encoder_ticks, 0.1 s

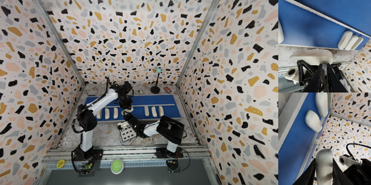R joints 61 100 35 50 26 -98, 277 40 123, 82 53 -22, 3 34 94, 35. L joints -39 116 114 -78 17 -59, 298 4 176, -6 -33 -94, 33 -90 30, 11. Camera -139 -40 873, 66 -4 -75, -3 -100 3
2746,3190,2444,2615,2346,931,35,1610,3372,3340,1163,2239,1376,11

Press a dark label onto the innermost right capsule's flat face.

2746,3190,2442,2612,2349,932,19,1623,3363,3362,1147,2242,1385,6
